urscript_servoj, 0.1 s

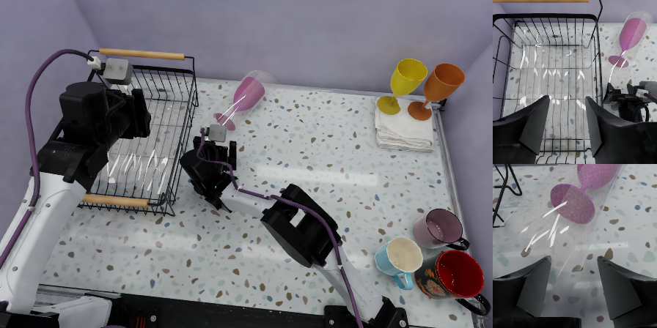R joints 51 141 97 16 56 23, 471 69 40, 95 -14 -28, -15 -99 1, 67. L joints -10 81 78 -26 -4 -2, 419 244 276, 87 -7 -49, -9 -100 -1, 49. Camera 5 -14 867, 44 1 -90, 1 -100 0
servoj([0.8898, 2.4529, 1.6887, 0.2708, 0.9827, 0.4071]) # right
rq_move(58) # right
servoj([-0.1724, 1.4104, 1.3620, -0.4553, -0.0753, -0.0356]) # left
rq_move(109) # left

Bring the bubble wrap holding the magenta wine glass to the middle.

servoj([0.8898, 2.4529, 1.6887, 0.2726, 0.9826, 0.4026]) # right
rq_move(190) # right
rq_move(108) # left
